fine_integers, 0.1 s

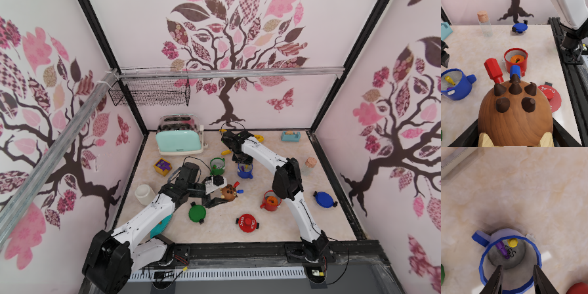R 415 -72 103, 27 -31 -91, -36 -91 20, 33. L 196 57 181, 10 -88 -46, -100 -8 -5, 64. Camera -139 68 879, 65 0 -76, -2 -100 -1
41455,-7180,10253,27967,-4753,4753,3344,19564,5679,18143,16178,-15381,10341,6414

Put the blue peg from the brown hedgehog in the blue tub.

39382,-7034,13449,30346,-652,3291,3394,19231,5593,18186,15992,-15035,9956,2322
